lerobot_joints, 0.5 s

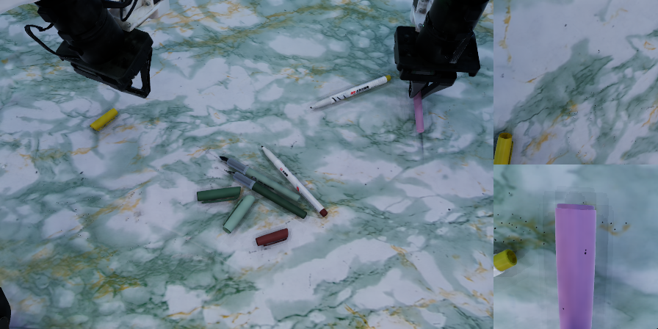R joints 16 129 104 -64 -2 13, 420 -183 33, 0 3 -100, 4 -100 -3, 10. L joints -11 101 76 -54 12 11, 345 198 93, 10 -23 -97, -42 -89 17, 34. Camera -109 9 707, 49 5 -87, 10 -100 0
{"right_j1.pos": 15.7, "right_j2.pos": 129.0, "right_j3.pos": 103.8, "right_j4.pos": -64.3, "right_j5.pos": -1.8, "right_j6.pos": 12.7, "right_grip.pos": 10, "left_j1.pos": -10.9, "left_j2.pos": 101.1, "left_j3.pos": 75.6, "left_j4.pos": -54.4, "left_j5.pos": 12.2, "left_j6.pos": 11.1, "left_grip.pos": 36}

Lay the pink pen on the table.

{"right_j1.pos": 15.3, "right_j2.pos": 130.2, "right_j3.pos": 102.1, "right_j4.pos": -62.1, "right_j5.pos": -0.4, "right_j6.pos": 13.8, "right_grip.pos": 0, "left_j1.pos": -9.2, "left_j2.pos": 105.5, "left_j3.pos": 80.4, "left_j4.pos": -63.0, "left_j5.pos": 3.1, "left_j6.pos": 25.5, "left_grip.pos": 36}
